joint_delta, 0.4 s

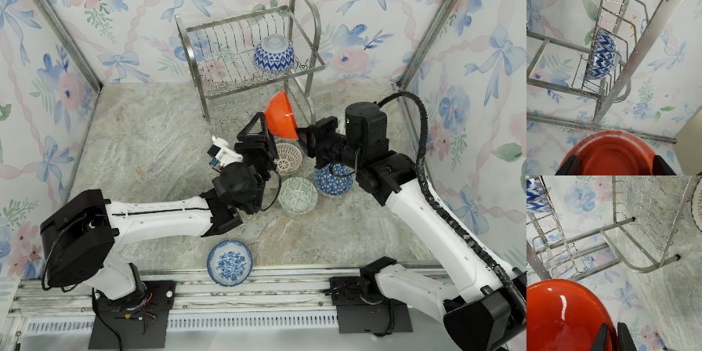R joints 24 63 56 -20 -18 93, 310 -112 281, 65 62 -43, -45 -14 -88, 8. L joints -64 94 55 52 -53 -97, 312 -31 311, 98 -19 12, -5 32 95, 53. Camera -105 -19 836, 48 -2 -88, -2 -100 1

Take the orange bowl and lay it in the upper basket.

R498501500497491498492 L504505507491511497501
